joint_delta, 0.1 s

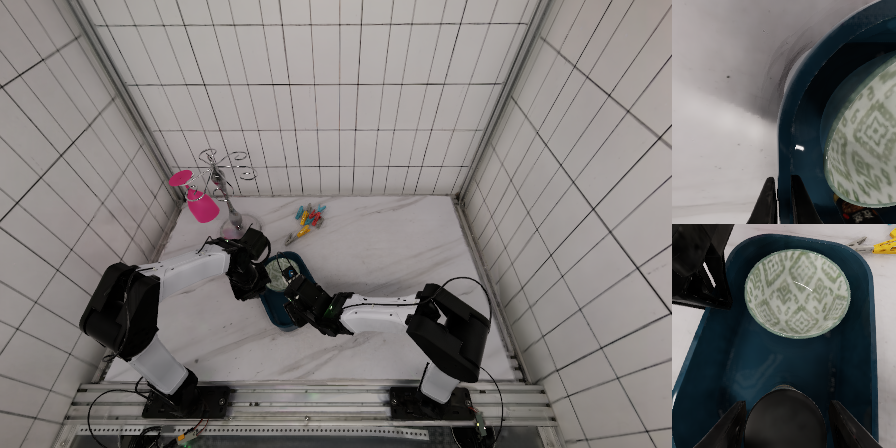R joints 61 95 50 -4 14 16, 243 38 89, 54 44 -71, 64 -77 1, 61. L joints -26 96 60 -48 2 -55, 279 163 60, 10 -9 -99, 48 -87 13, 10. Camera -145 -74 870, 65 1 -76, 1 -100 -1

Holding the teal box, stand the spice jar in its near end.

R519401515386512514501 L500500500500500500518
